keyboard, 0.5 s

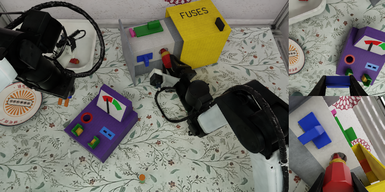R 86 606 468, -38 -3 92, 48 -86 17, 38. L -215 516 309, 5 97 24, 95 2 -30, 36. Camera 708, 0 87 49, 100 0 0

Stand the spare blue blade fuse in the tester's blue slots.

R> x38 L> d35 r32 s6 i18 e5 l8 x36
